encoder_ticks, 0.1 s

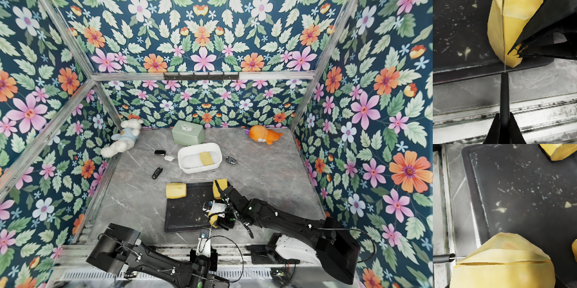R joints 52 65 31 -22 -17 -20, 134 -59 73, 10 60 -80, 98 -21 -4, 64. L joints -108 106 67 -54 -45 -101, 23 -26 66, 68 -16 -71, -16 -98 8, 9. Camera -112 -63 889, 63 0 -78, -1 -100 -1
2640,2788,2401,1799,1857,1816,64,824,3258,2808,1432,1538,894,9

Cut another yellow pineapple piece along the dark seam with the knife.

2629,2790,2386,1832,1869,1807,61,824,3270,2799,1461,1543,892,1
